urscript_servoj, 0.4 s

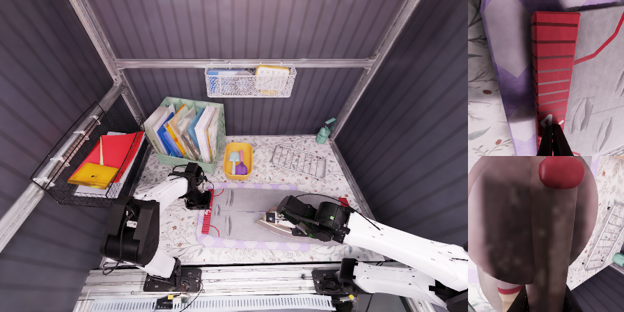R joints 57 70 54 -59 27 -33, 194 -144 149, 49 -5 -87, 87 -4 49, 25. L joints -9 93 55 -49 18 -7, 263 206 53, -2 -32 -95, -4 -95 32, 0. Camera -44 80 798, 63 1 -78, 1 -100 0
servoj([1.0020, 1.2293, 0.9382, -1.0275, 0.4708, -0.5729]) # right
rq_move(182) # right
servoj([-0.1629, 1.6223, 0.9527, -0.8470, 0.3077, -0.1262]) # left
rq_move(255) # left

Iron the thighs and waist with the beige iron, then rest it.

servoj([0.9997, 1.2445, 0.8742, -0.9524, 0.4619, -0.5739]) # right
rq_move(255) # right
servoj([-0.1605, 1.6336, 0.9199, -0.8145, 0.3278, -0.1336]) # left
